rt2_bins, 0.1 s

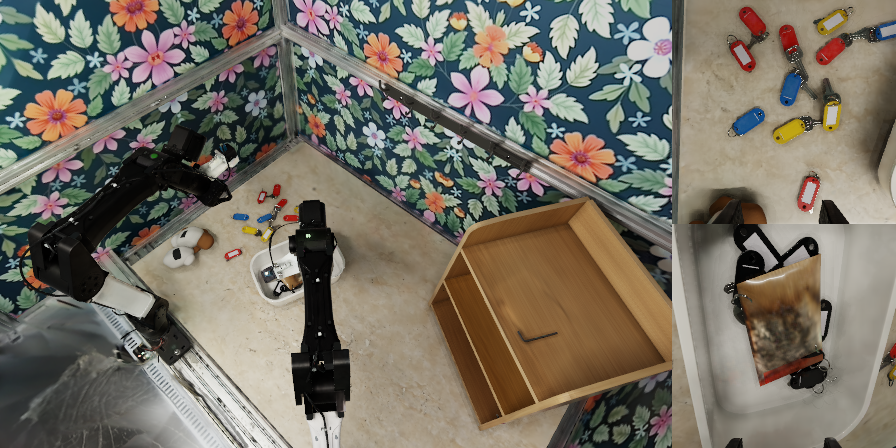R 356 109 138, 13 33 -93, 33 87 36, 40. L 327 381 213, 50 0 -87, 0 -100 0, 35. Camera 60 -259 1010, 41 37 -83, 67 -74 0

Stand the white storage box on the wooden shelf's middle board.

0 129 128 128 129 128 128 140 128 128 128 128 128 128 158
